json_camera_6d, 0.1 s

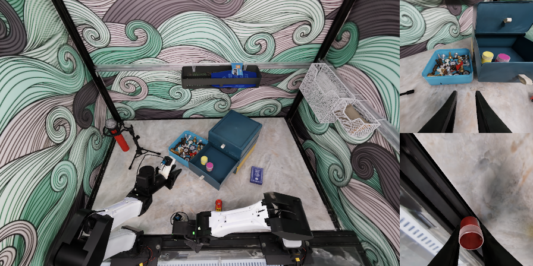R -16 432 747, -13 57 81, 56 -63 53, 33. L -109 170 850, 59 -34 73, 78 47 -42, 32. Camera 871, -1 -65 -76
{"right": {"position": [-0.016, 0.432, 0.747], "rotation": [-0.816, -0.525, 0.242, 0.564, -0.632, 0.532], "gripper": 0.033}, "left": {"position": [-0.109, 0.170, 0.850], "rotation": [0.200, -0.818, -0.539, 0.779, 0.466, -0.418], "gripper": 0.032}}

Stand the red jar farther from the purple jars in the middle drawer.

{"right": {"position": [-0.016, 0.431, 0.745], "rotation": [-0.816, -0.524, 0.243, 0.564, -0.630, 0.534], "gripper": 0.000}, "left": {"position": [-0.109, 0.170, 0.849], "rotation": [0.200, -0.818, -0.539, 0.779, 0.467, -0.419], "gripper": 0.032}}
